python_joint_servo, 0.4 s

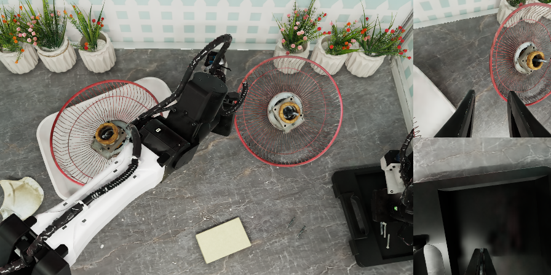R joints -25 91 47 -25 -9 -23, 302 -418 36, 37 -1 -93, -1 -100 1, 4. L joints -40 118 102 -19 -9 -15, 475 -51 202, 71 -38 -60, -39 -92 12, 32. Camera 72 1 867, 43 -3 -90, -2 -100 2
right.servo_j([-0.439, 1.588, 0.812, -0.439, -0.151, -0.404])
right.gripper.move(0.004)
left.servo_j([-0.704, 2.066, 1.774, -0.333, -0.151, -0.254])
left.gripper.move(0.032)

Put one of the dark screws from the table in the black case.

right.servo_j([-0.447, 1.613, 0.782, -0.350, -0.188, -0.440])
right.gripper.move(0.018)
left.gripper.move(0.033)
